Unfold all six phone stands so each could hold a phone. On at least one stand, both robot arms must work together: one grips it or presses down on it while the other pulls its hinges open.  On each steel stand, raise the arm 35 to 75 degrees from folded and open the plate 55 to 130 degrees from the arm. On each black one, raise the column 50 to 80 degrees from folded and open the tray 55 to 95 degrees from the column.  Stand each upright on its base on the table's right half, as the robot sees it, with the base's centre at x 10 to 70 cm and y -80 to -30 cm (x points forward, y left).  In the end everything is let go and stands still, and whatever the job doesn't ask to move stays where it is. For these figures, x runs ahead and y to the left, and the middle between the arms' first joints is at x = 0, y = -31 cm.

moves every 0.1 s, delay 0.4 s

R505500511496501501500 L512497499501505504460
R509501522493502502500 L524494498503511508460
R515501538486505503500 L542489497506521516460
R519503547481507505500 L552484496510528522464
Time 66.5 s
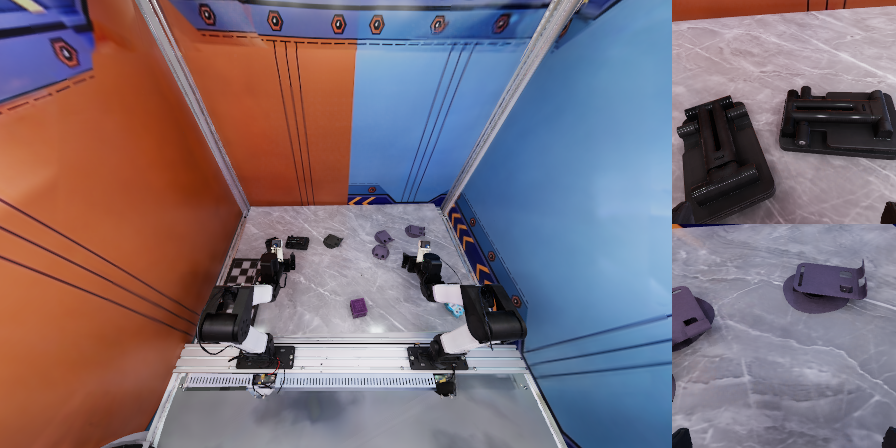C550 R592710379508548587600499492094 L441709374492544589600508504094

R521508547475508507500 L557479496515532527473
R521515542470508508500 L558475497519535529491
R520521533468508508500 L557474497523536530500
R518524526469508508500 L555476497525537530500
R513525514473506507500 L556480496527536530500
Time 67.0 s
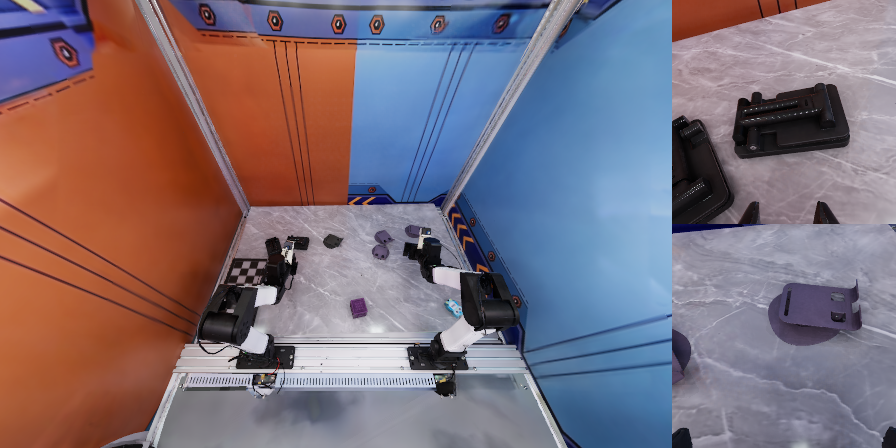C550 R597707397512557581599500486094 L455709372507541591595526481019

R510523506478505506500 L557481495529536530500
R505519495483503504500 L559477495532536529500
R502514492489502503500 L559472497535535527500
R500509492493501502500 L561468497539534525500
R500505495496501502500 L562470495540533524500
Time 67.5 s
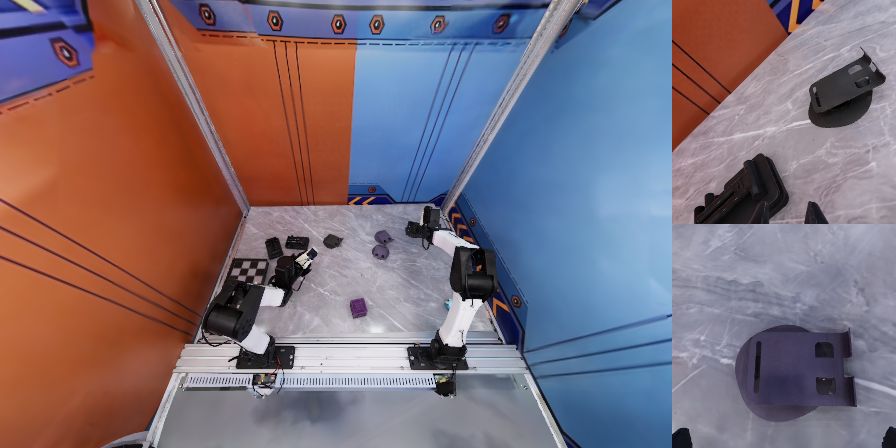C550 R604710414514577562597502477094 L472705372536526589563564456019

R501503498497501502500 L563472493541531522500
R501502499 L563473492541529520500
L555476493535524515500
R501502500 L547480492529519512500
L529486494520512507500
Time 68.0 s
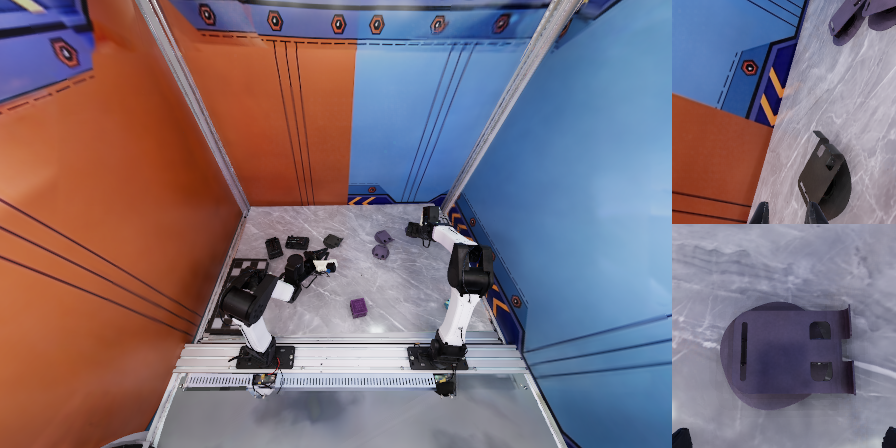C550 R605713411513583555597501476094 L493698374565510575521593470019

L515492496512507504500
L506497498506504502500
R500498502 L505498499503503501500
R500499501 L504498499502503500500
L504498500
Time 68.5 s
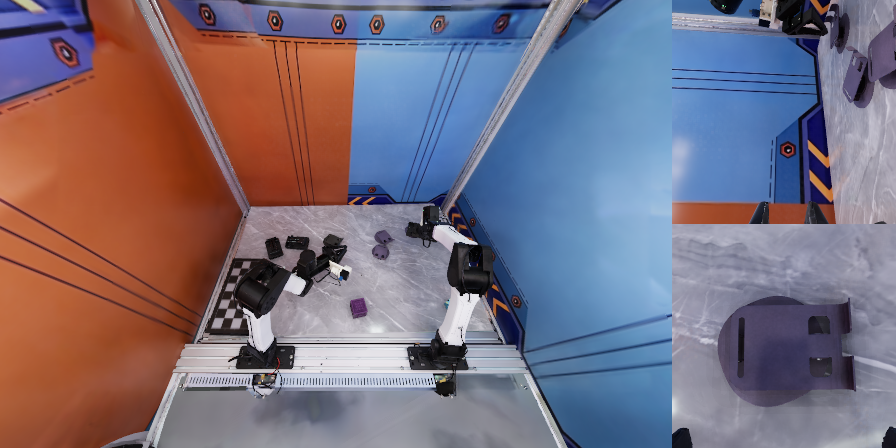C550 R605713411512584553597502475094 L509691374580499560503600498019

L503498500
L502499500
hold
hold
hold
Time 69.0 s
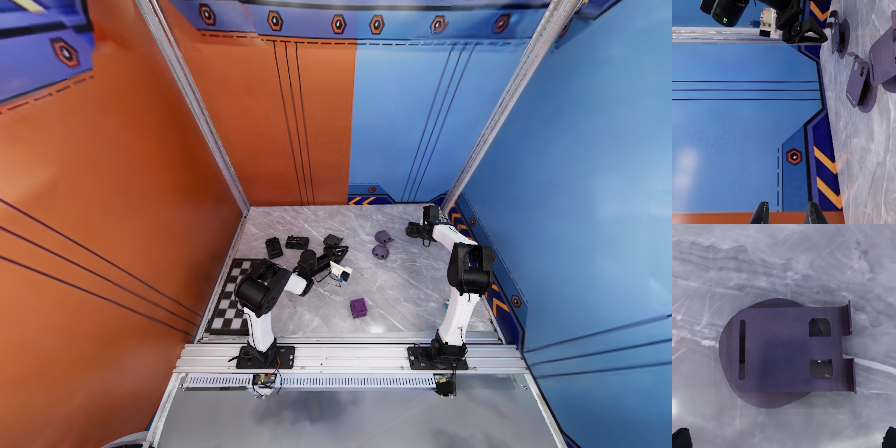C550 R605713411512584554597502475094 L510690374581498558502600501019

hold
R502503506
R504505512
R507510523500499500500
R509514529
R508517527500498500500
R506521522
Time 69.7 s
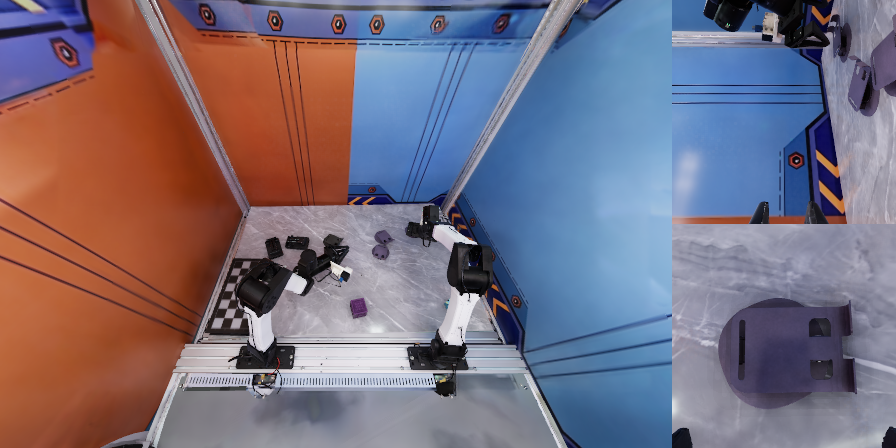C550 R605714413512584553597502475094 L510690374582498557502600501019

R503518515
R502512513
R501504508
R501497507502498499500
R501494506502498498500
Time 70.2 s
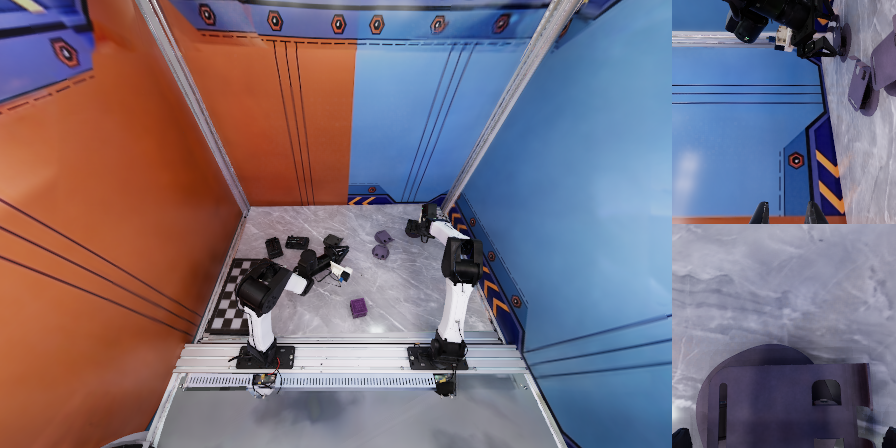C550 R608723422512584552597503474094 L510690374582498557502600501019

R501494506503498498500
R501496505502498499500
R500497504
R501497503
R501498503
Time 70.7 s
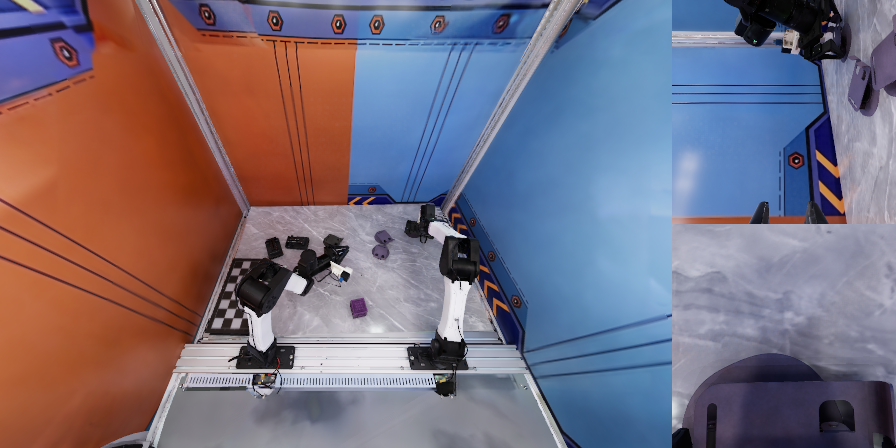C550 R608724423511584552597503475094 L510690374582498557502600501019

R500498502
hold
hold
hold
R500501500500500500474
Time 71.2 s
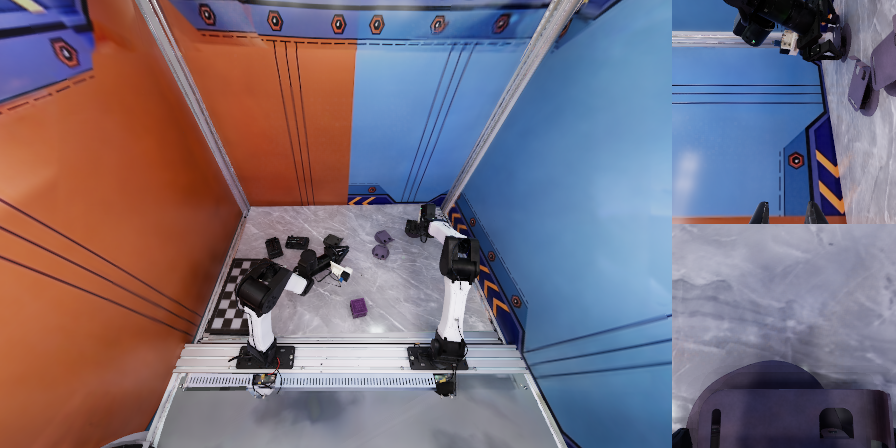C550 R608723424511584554597502476094 L510690374582498557502600501019

R500501500500500500474
R500501500500500500486
R500501499500500500486
R498488497499504500486
R495476494499507500490
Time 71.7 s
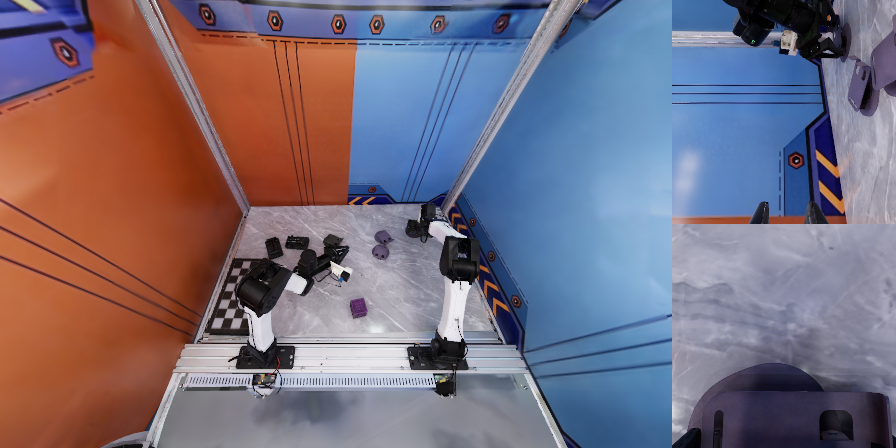C550 R608723425511583554597502477083 L510690374582498557502600501019

R484473482498521501490
R475471472499536500490
R469480467501538499490
R472490466504536498490
R491498473505527497490
R507500483505520497490
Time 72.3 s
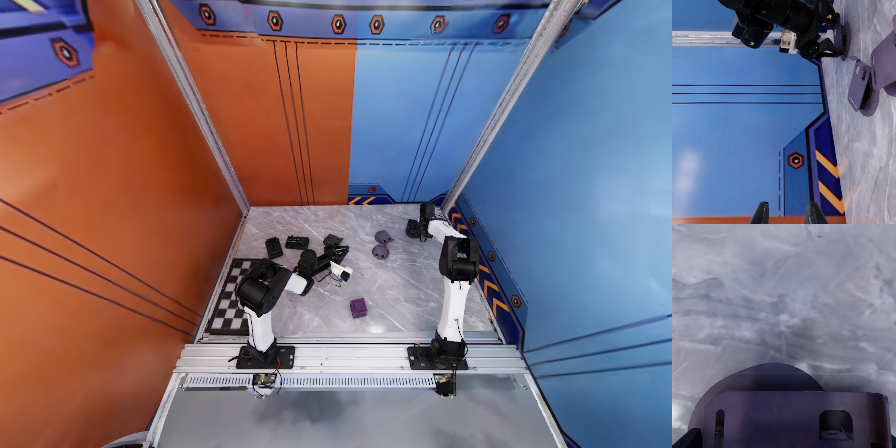C550 R606723421517586549593502464083 L510690374582498557502600501019

R515499488502513498490
R512498488500509498490
R510498488499506498490
R509498488499505498490
R509498488498504498490
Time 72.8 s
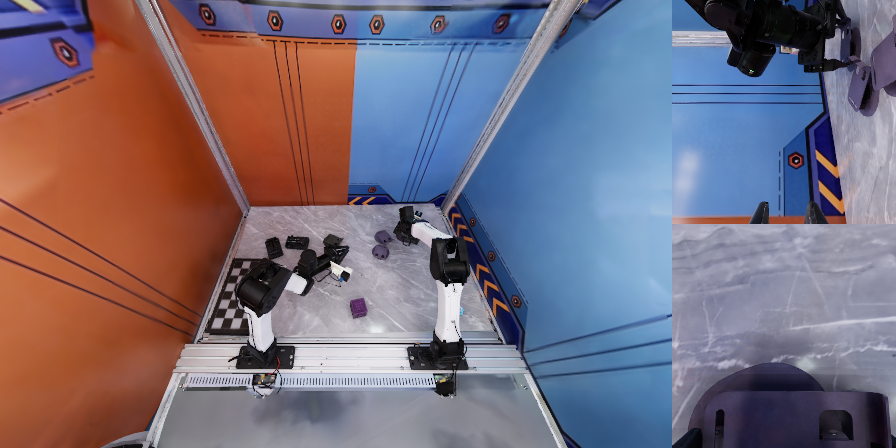C550 R595723416530583546581503442082 L510690374582498557502600501019

R508498488498504498490
R507498489498503498490
R505498490498502498490
R502498493
R500498497
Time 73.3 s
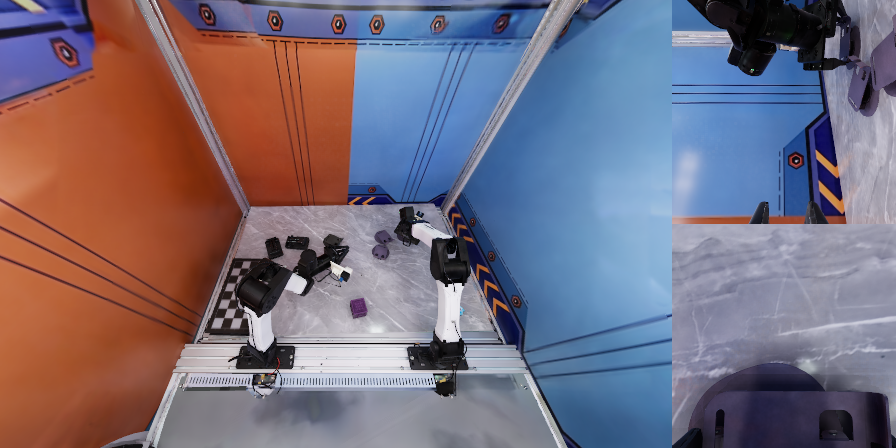C550 R597723415532583546579503439082 L510690374582498557502600501019

R500498499
hold
R499498501
R499498501
R499498501
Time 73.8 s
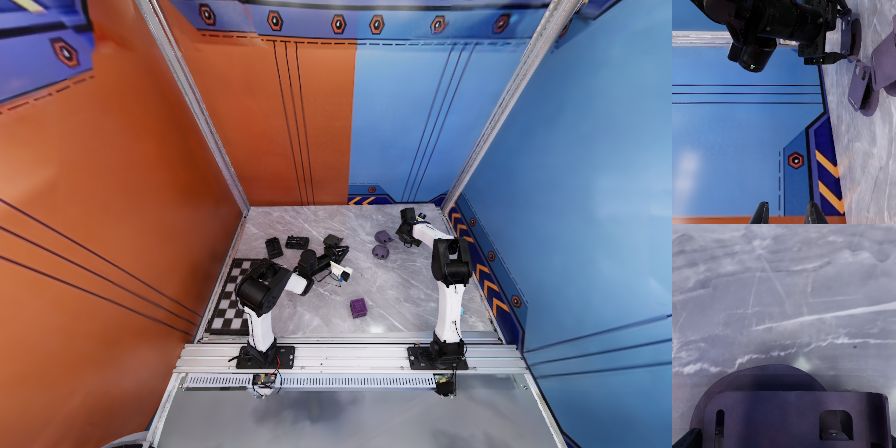C550 R598723413534583544578501437083 L510690374582498557502600501019

R499498501
R499498501
R499498501
R499498501
R500499501
R500499502
R500499502
R499498502
R499499502
R500499502
R500499502500500500514
R500499502500500500512
R499499502501500500510
R499498503
R498486502
R498474501
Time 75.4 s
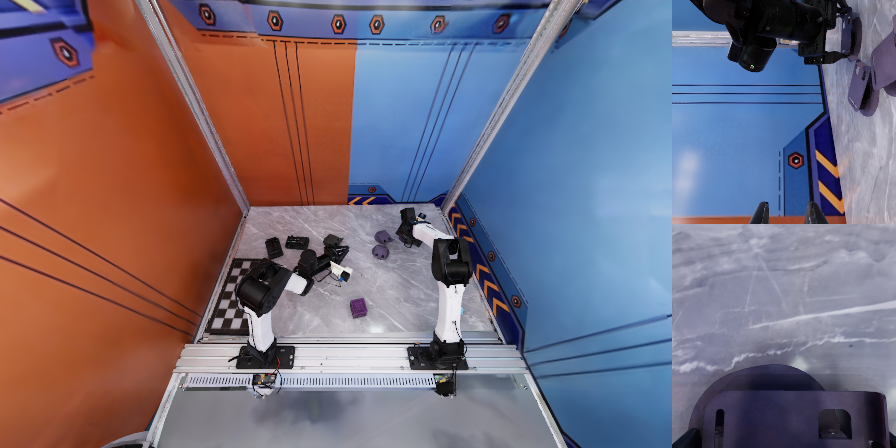C550 R599723412535584543578500437093 L510690374582498557502600501019

R484457497502499501500
R469445493502496501500
R446457487501492500489
R430477482499490500489
R427501471497488499494
R431515463496488499500
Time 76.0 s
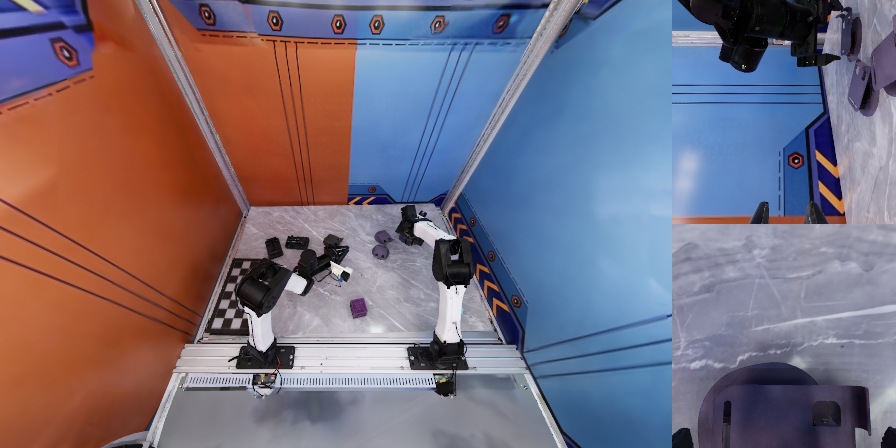C550 R596714412534583544579500439093 L510690374582498557502600501019

R444517450496489499500
R452512446499490500500
R461506444502491501500
R466504444503492501500
R475504455504494502500
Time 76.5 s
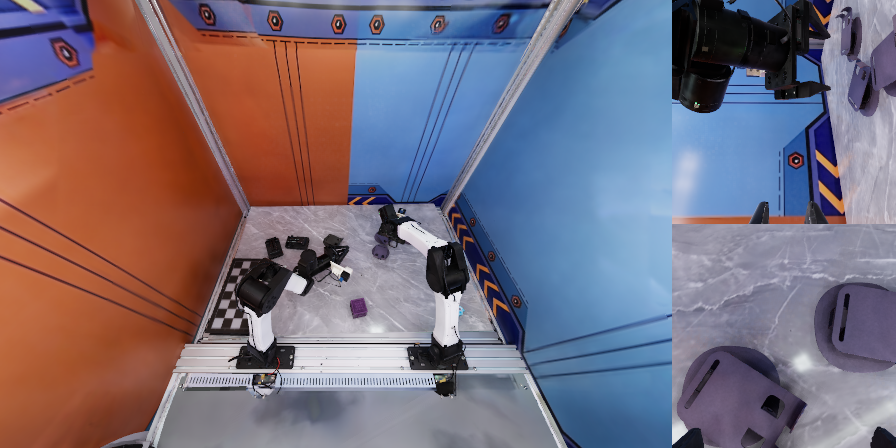C550 R565711398526584547591495458083 L510690374582498557502600501019

R481505465503497502500
R491505482503500502500
R497505492502502501500
R501504498502503501500
R502504498501503501500
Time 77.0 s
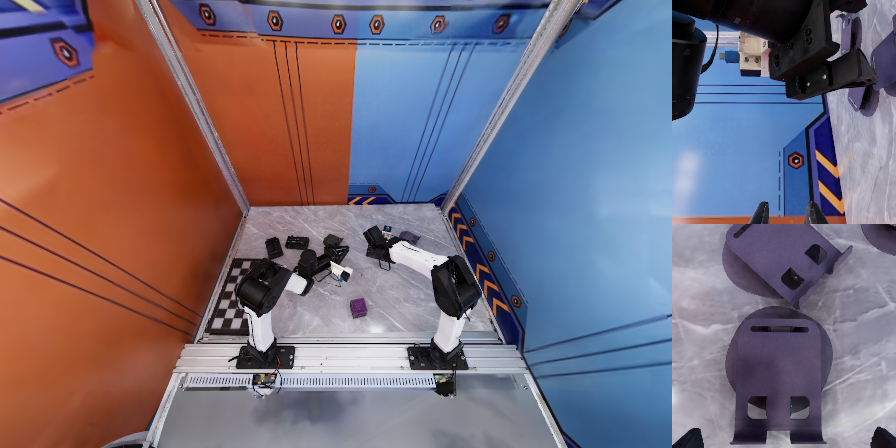C550 R552712377519584551596495472083 L510690374582498557502600501019

R502505498
R502505497
R502504498
R501503499
hold
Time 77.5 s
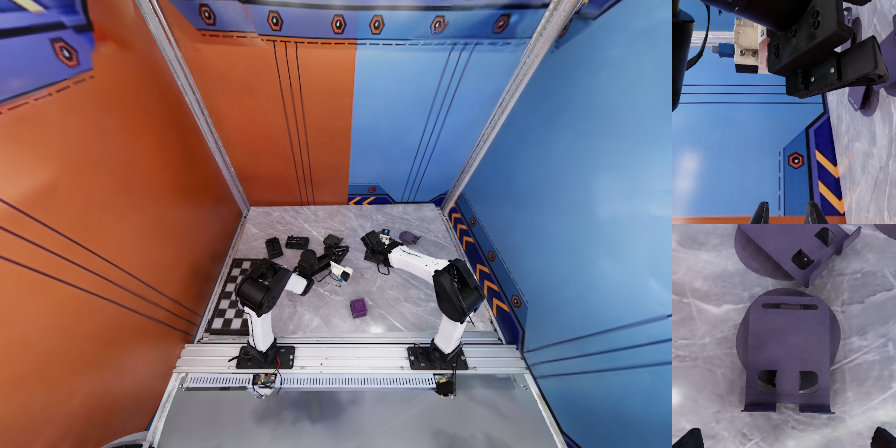C550 R552712377520583552595496470083 L510690374582498557502600501019

hold
hold
hold
R502503505
R504506511
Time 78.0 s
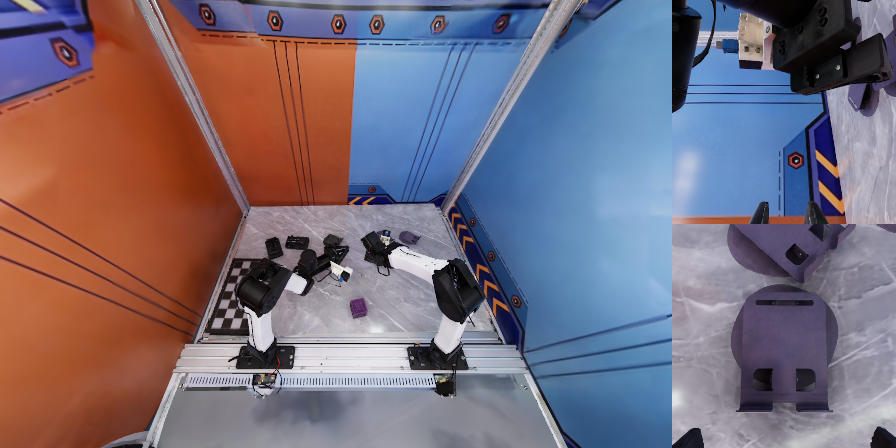C550 R552713377520583552595497469083 L510690374582498557502600501019

R506512521
R508519531
R506527533
R502528531498497500500
R497523523499496501500
R495517519499496502500
R493511513500496502500
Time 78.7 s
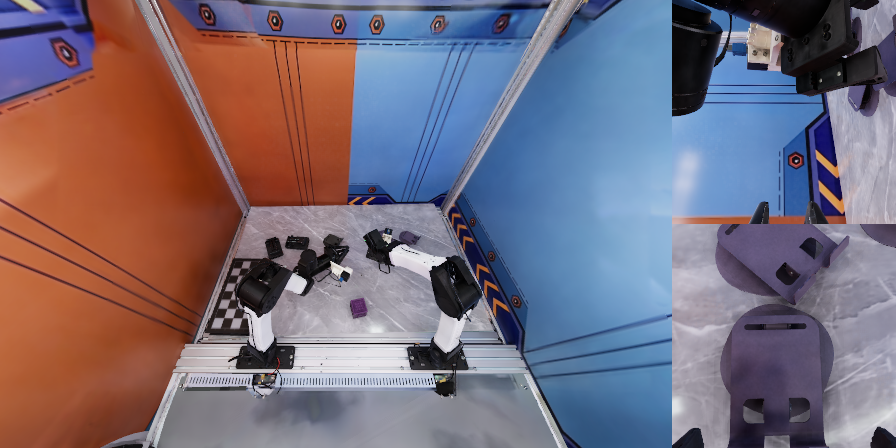C550 R556716383522582552594496466083 L510690374582498557502600501019

R493507510500497502500
R493506508499497502500
R494507506498497501500
R495507505498497501500
R495507505498497501500
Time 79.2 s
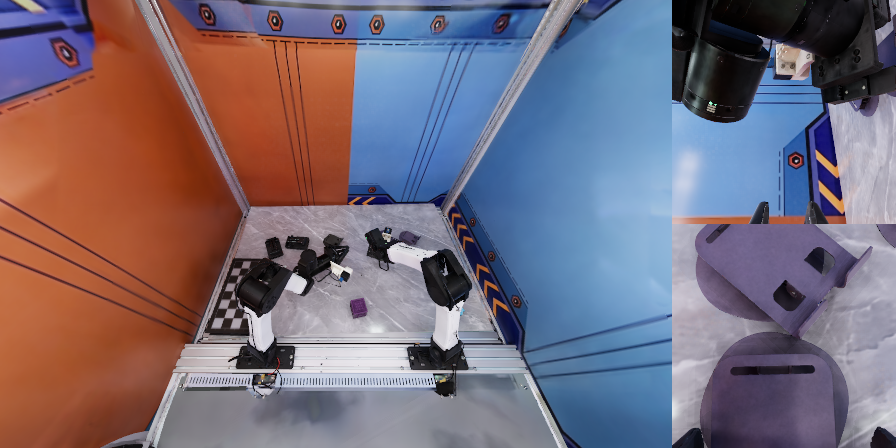C550 R557721388522582553594496466083 L510690374582498557502600501019

R496507503498498501500
R498504502
R498501501
hold
hold
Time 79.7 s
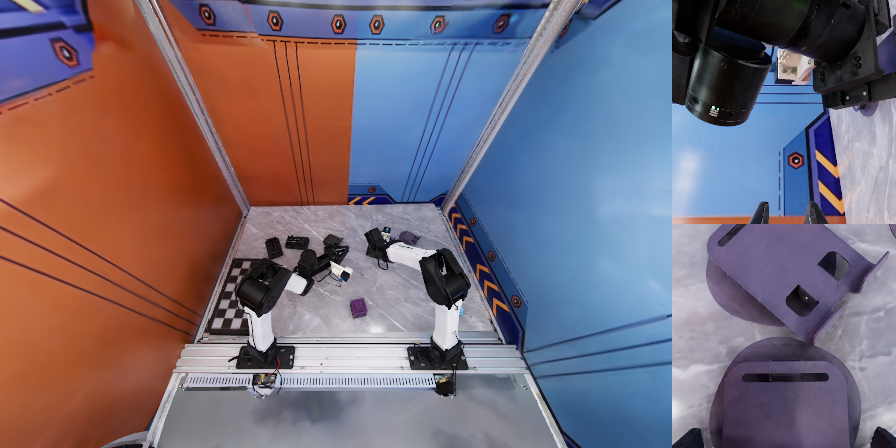C550 R556723389521583552595497468083 L510690374582498557502600501019

hold
hold
R501501500500500500460
R501501500500500500460
R501501500500500500479
R501500500500500500485
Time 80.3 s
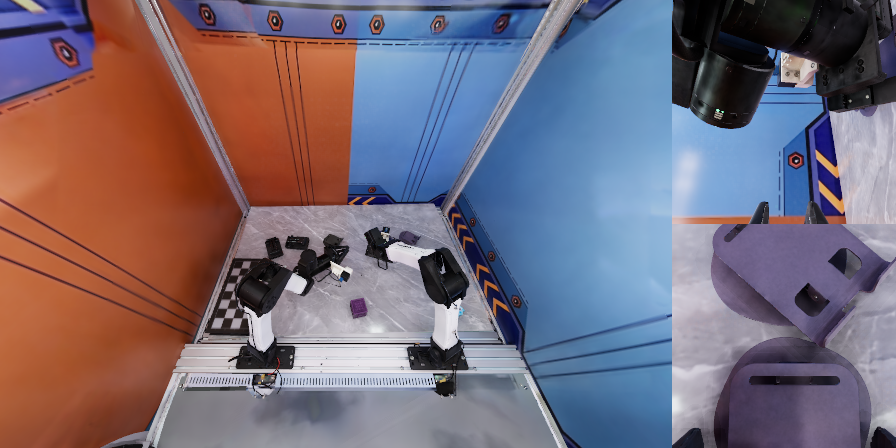C550 R556723389520583552595497469083 L510690374582498557502600501019

R500486499500500500485
R499471499500500500485
R492453497500485500490
R484436495501469500490
R477430492502456501490
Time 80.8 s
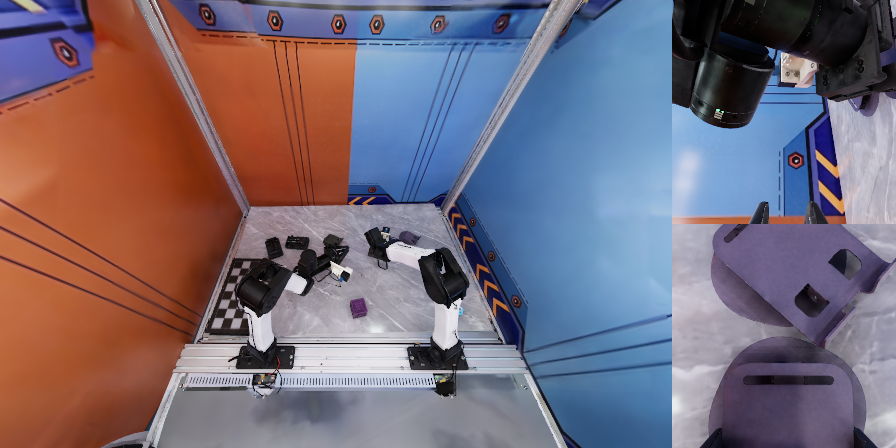C550 R556723389520583552595497469059 L510690374582498557502600501019

R472430490504448502490
R466441487503444501490
R462450484502441500490
R456451480502440500490
R453447477502441502490
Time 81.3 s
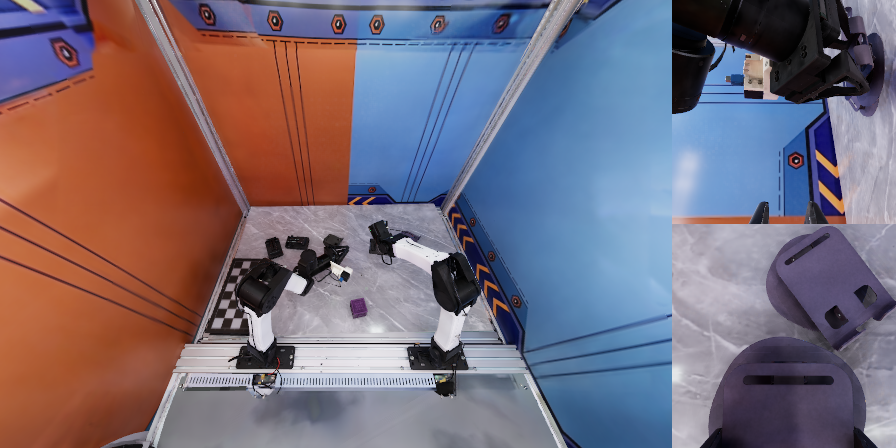C550 R551707388501584554600498501059 L510690374582498557502600501019

R454453473503454503490
R457464471502468503490
R471483473500481501490
R480488478499488501490
R490486489501493503490
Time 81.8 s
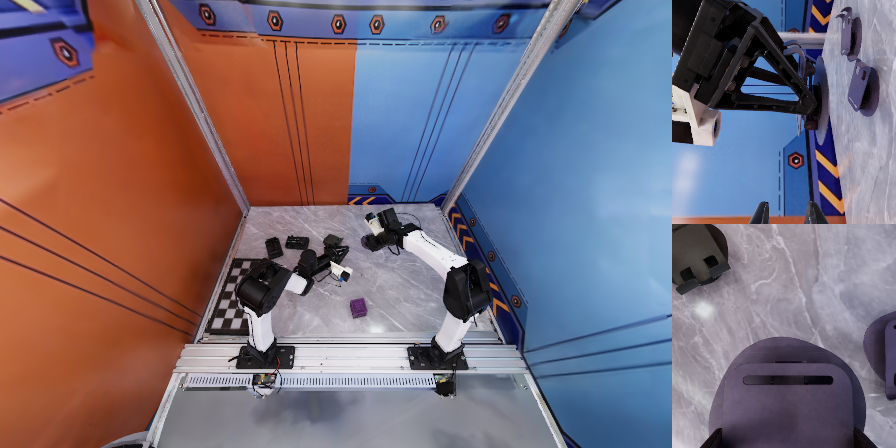C550 R537691385468584544579498561059 L510690374582498557502600501019

R494484495502496503490
R495483497503497504490
R495483498503498504490
R495484498503498504490
R496484499503499503490
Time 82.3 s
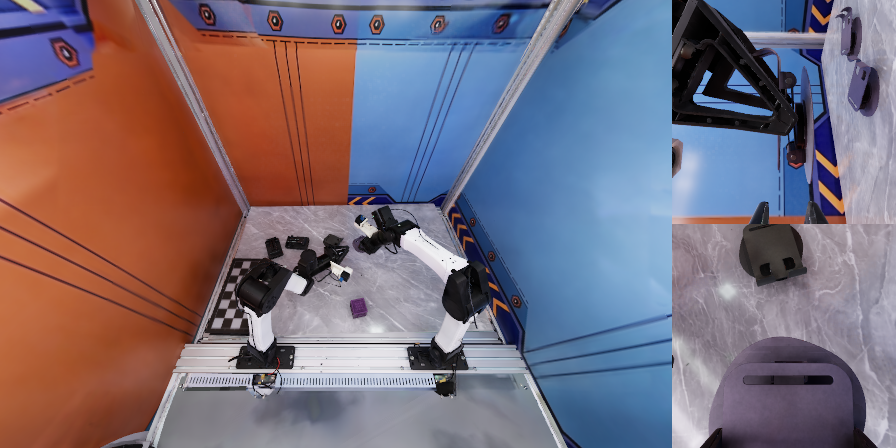C550 R531691379463586536569499573059 L510690374582498557502600501019

R497486499503499502490
R498491500
hold
R500503499
R501504499
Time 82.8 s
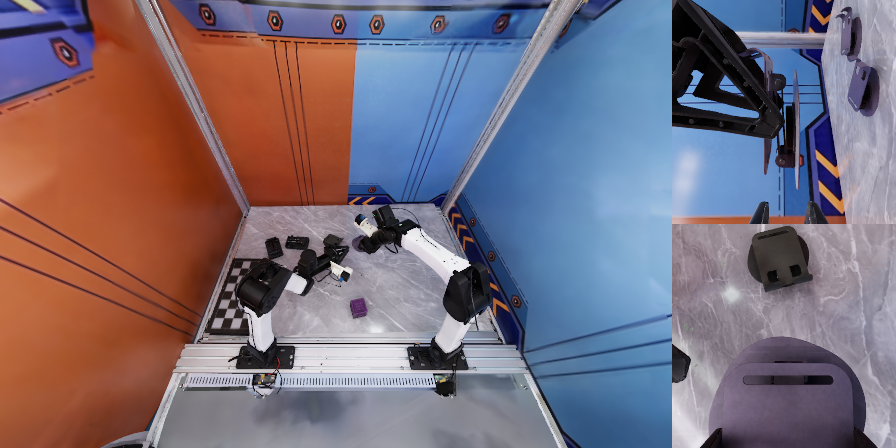C550 R529687379460584537567499574059 L510690374582498557502600501019

R501504500
R501504500
R501504499
R500504500
R501504500
R501504500
R501504500
R500503499
R500503500
R501503500
R501503500
R501503500
R488504493
R476505486
R472505483
R474503485
R488501495500504501490
R497499502501505501490
R501499506501505501490
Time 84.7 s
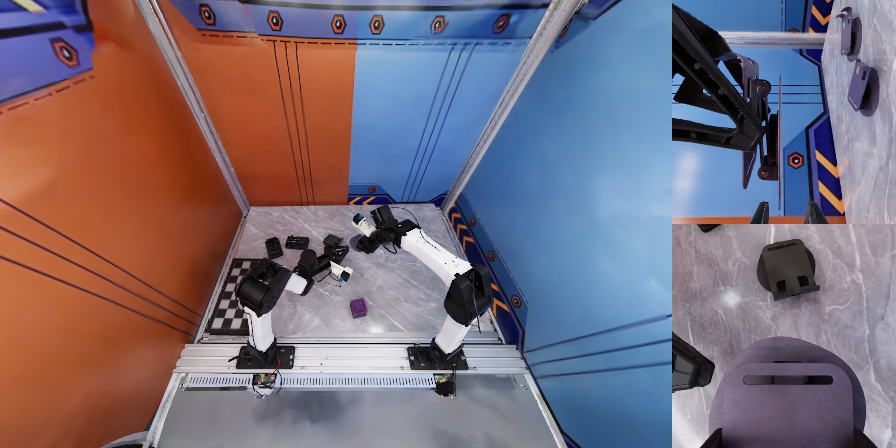C550 R524687374459584536565499576059 L510690374582498557502600501019

R501499506502504501490
R500499505502503501490
R500499505502503501490
R500498504
R500498503
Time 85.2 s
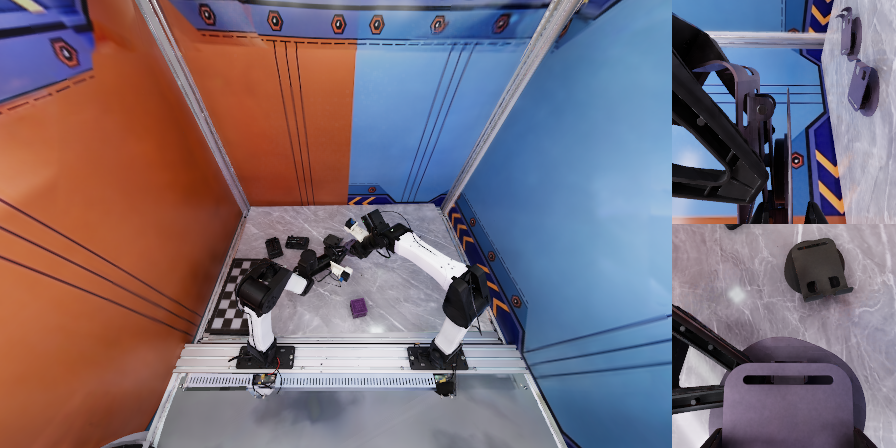C550 R520687372460584535565499576059 L510690374582498557502600501019

R500498501
hold
hold
hold
hold
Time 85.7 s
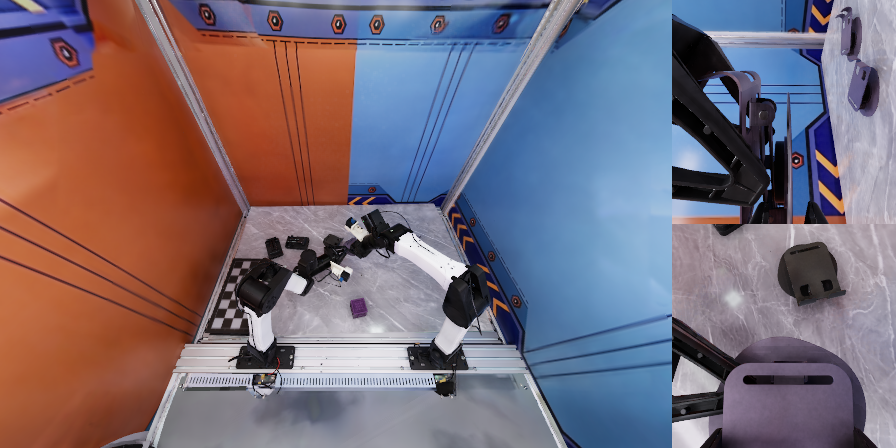C550 R520687373460584538567498574059 L510690374582498557502600501019

L500500500500500500482
L500499500500500500482
R500488500502500502490 L500499500500500500495
R499478500503500503490
R499462500506500507490
R499446500509500510490
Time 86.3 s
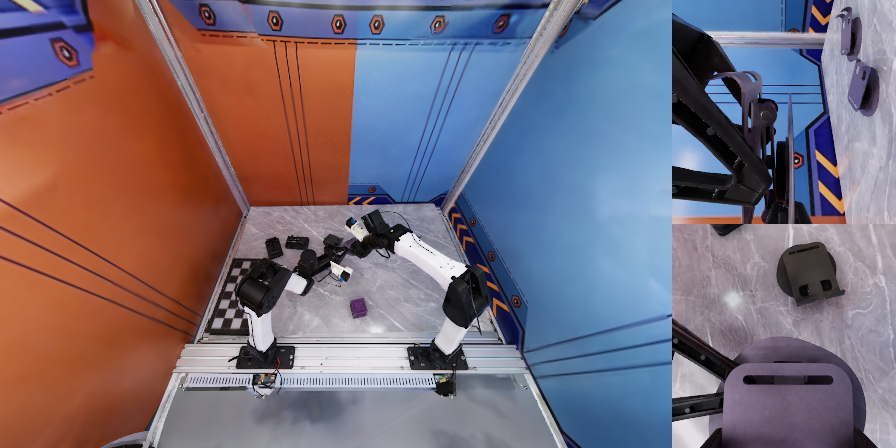C550 R520687373460584538568499574059 L510690374582498558502600501002

R499430500512499513490
R498420501514499516490
R493425505519499522490 L498504501
R489434508523499527490 L496507503498497502499
R484446513525499532490 L493511505497496503499
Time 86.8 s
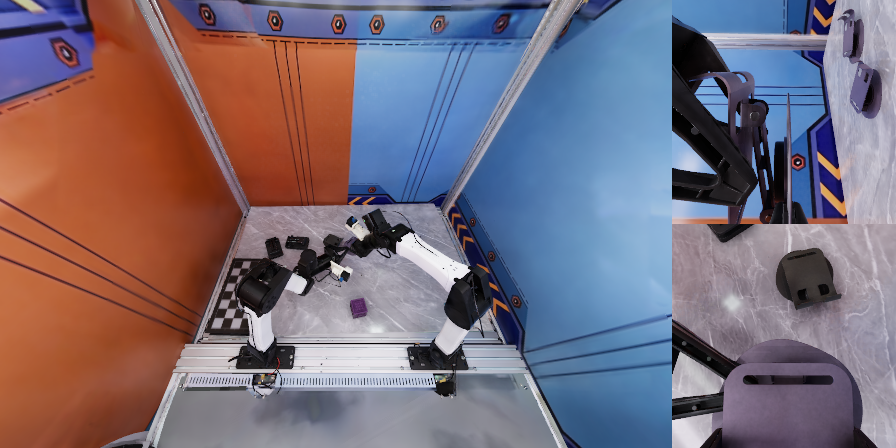C550 R520682373458581541568497574059 L511689373583496556503600502002

R479450519527499535490 L493514505496496503499
R476452522525499533490 L493514505496496503499
R475452522524498530490 L495512503497497503499
R479451516520498524490 L500509498498500502499
R483451512517497519490 L503508495498502502499
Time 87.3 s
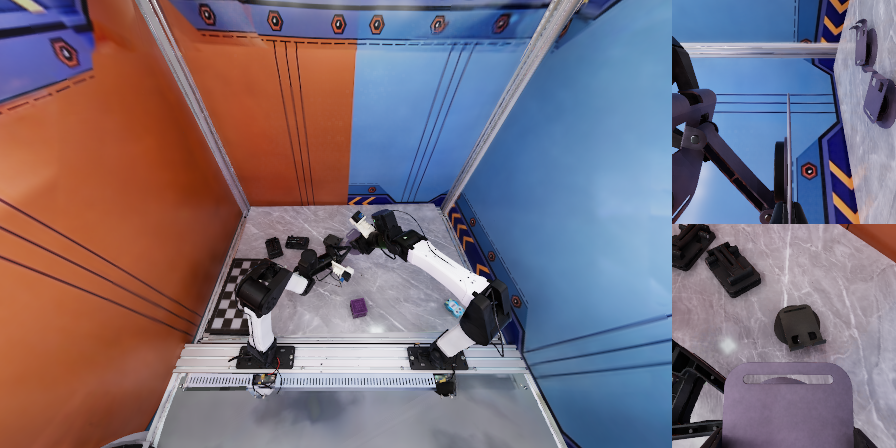C550 R519673374445563555568495573059 L512687373583494555505600504002

R489463507514497516490 L505507493498503502499
R494476502512497514490 L504506494498503502499
R498488498511497513490 L504505495498503501499
R501492496511497511490 L504500496500503500499
R499486498511497508490 L504494498501502498499
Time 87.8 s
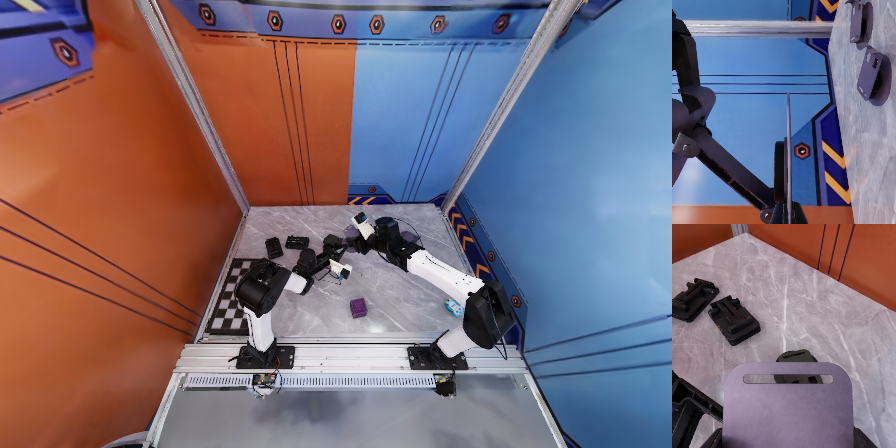C550 R515672378438547562570497572059 L508688376579496561503600503002

R496484501509497505490 L502492500502501497499
R495484502508497503490 L501491502502500497499
R495484502508497503490 L501492501502500497499
R495484502507497502490 L501492501502500497499
R495485502507498502490 L501492501502500498499
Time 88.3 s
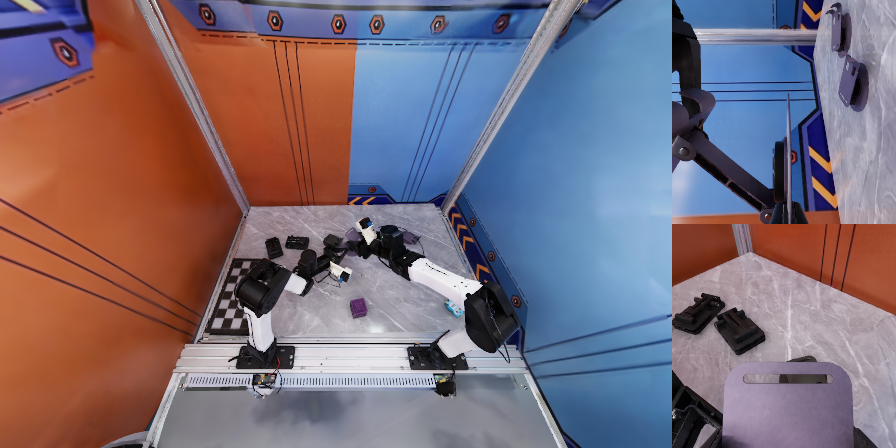C550 R517675377434540564570502571059 L509692374581501558499600500002

R496486502506498502490 L501493501
R497488502505498502490 L501494501
R497490501504499502490 L501496500
R497492500503499501490 L502498499
R498494500 L502499498
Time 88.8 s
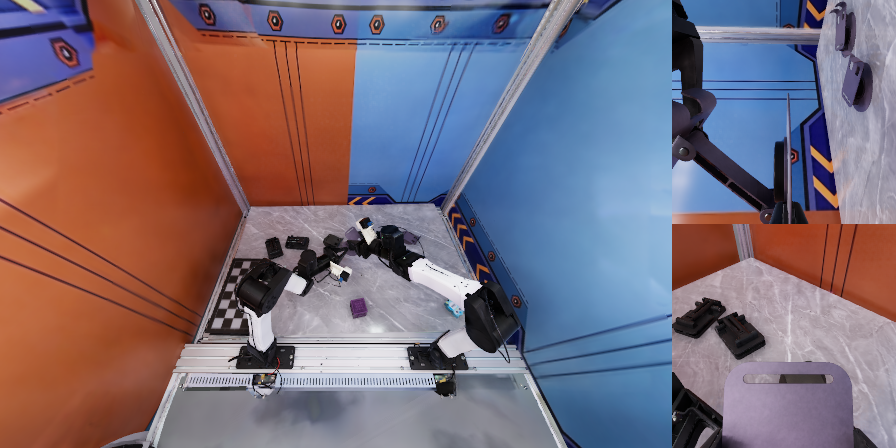C550 R516673377433537564569500572059 L509691374581499559502600500002

R499495501 L502500498
R499495501 L502500498
R499495501 L501501498
R499496501 L501501498
R499496501 L502501498
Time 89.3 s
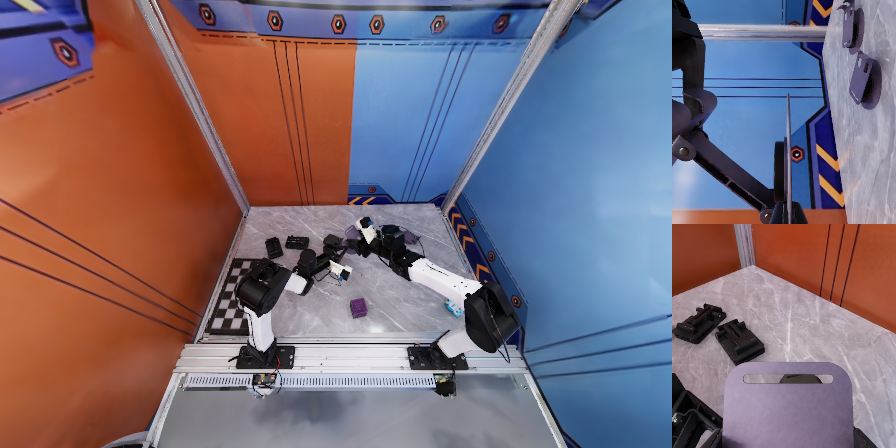C550 R516672378432535565569499573059 L509690375580497560502600501002

R499496501 L501501498
R499496501 L501501498
R499496501 L501501498
R499496501 L501501498
R500496501 L501501498
R500496501 L501501498
R500497500 L501501498
L501502498
L501502498
L501502498
L501502498499501500517
R500499500 L501502499499501500517
R512501506 L500501500500500500512
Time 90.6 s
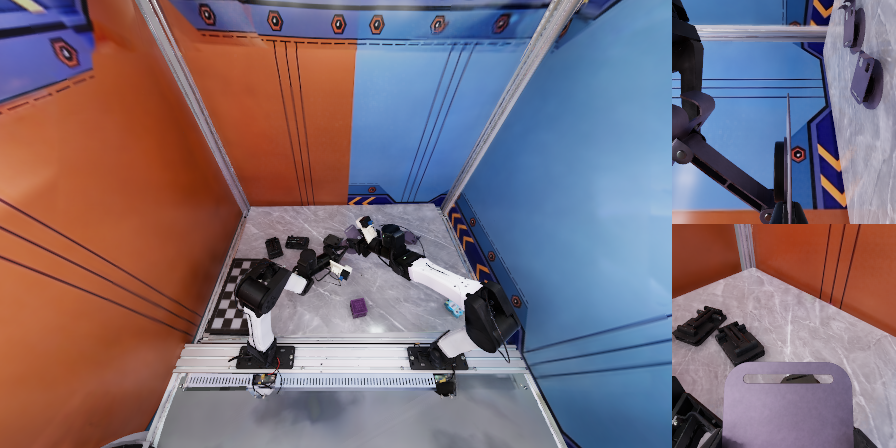C550 R516671378432534565569499573059 L509690375581498559502600502004

R524506511 L494498507501496499500
R545517507 L493498508501495499500
R564529502498503498490 L493499509501494499500
R572544486497503497490 L493500508500495500500
R567556471494501496490 L494500507500495499500
R558568461492498497490 L496499505501496499500
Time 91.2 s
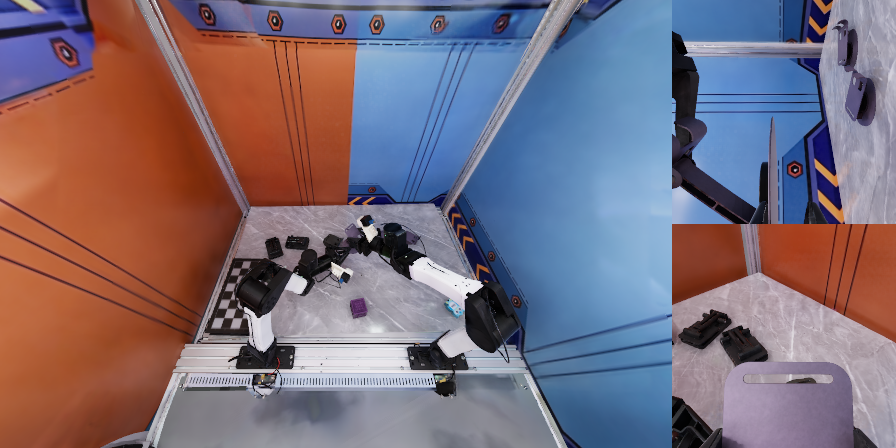C550 R519669380429532563567499575059 L511690372584498554501600501018

R554573458491497498490 L496498504501497499500
R551576459491497499490 L497498503
R547576460492497501490 L498498501
R529570467493496501490 L499498501
R515565474493495502490
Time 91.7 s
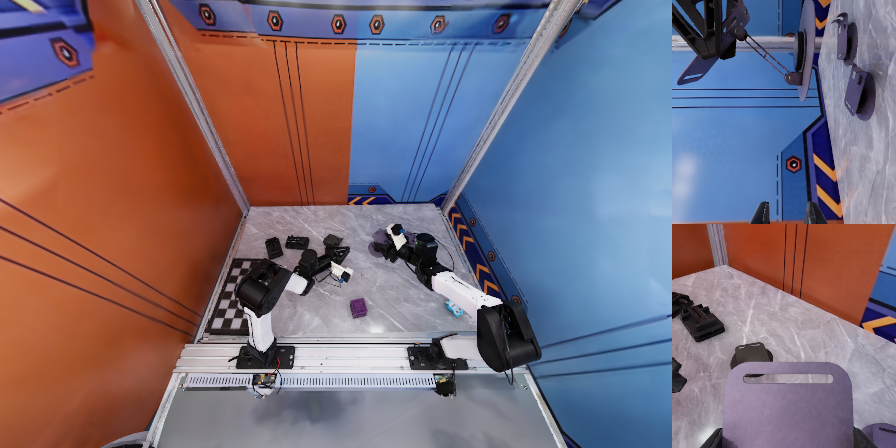C550 R549680374436529571573494568059 L511690373582499557501600500018

R501553481493494502490
R498543483492496502490
R499532485492498501490
R499528485491499501490
R500531483488499502490
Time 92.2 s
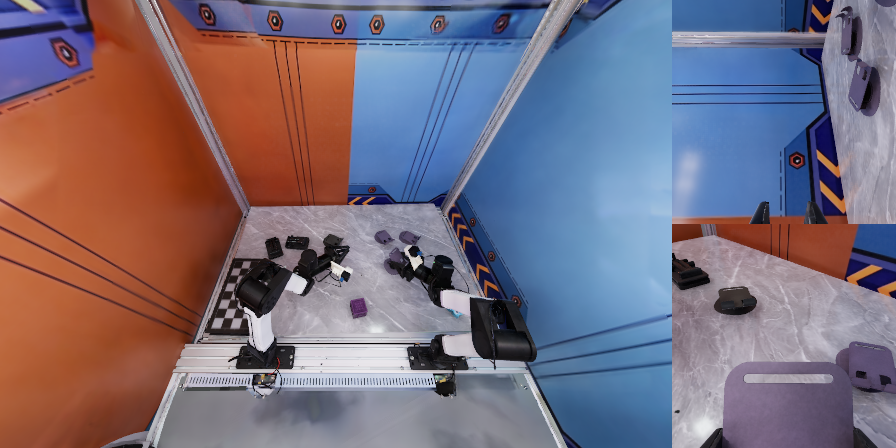C550 R563700367435529571572494569059 L510690374582498558502600502018

R500535482485499502490
R500538481484499502490
R500539482483500502490
R500533484485500502490
R500521489489500501490
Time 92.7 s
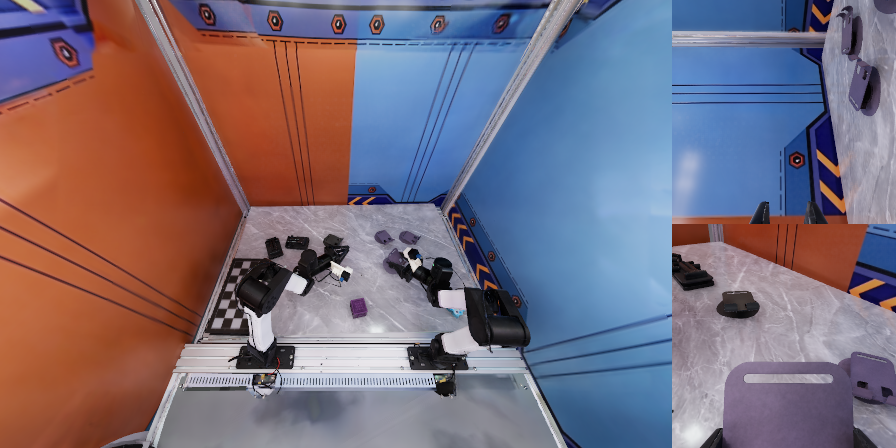C550 R562698368434523571571488569059 L510690374582498558502600502018

R500511494493500501490
R500506497496500501490
R500503498
hold
hold
